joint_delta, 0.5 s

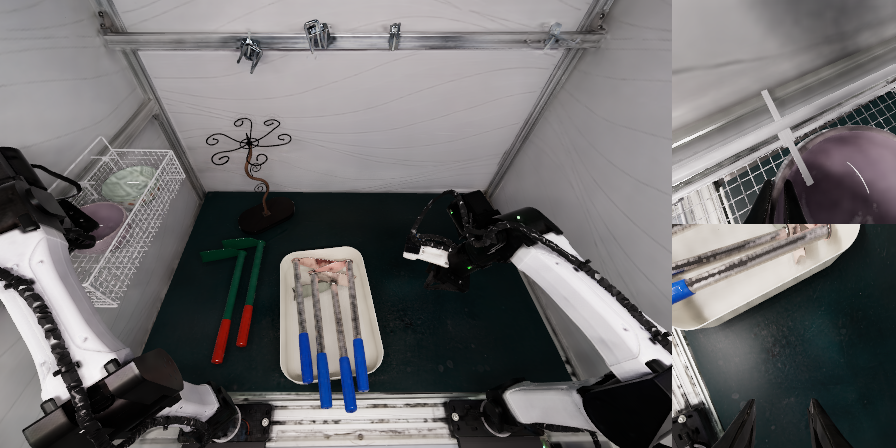R joints 20 81 81 -76 -17 -48, 250 -166 226, 12 34 -93, 94 -35 -1, 38. L joints 39 87 114 -77 -13 -18, 247 554 387, 36 58 -74, 87 -49 4, 10. Camera -58 61 794, 64 -1 -77, -2 -100 0

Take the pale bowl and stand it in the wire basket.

R500500500500500500499 L503486471500515497490
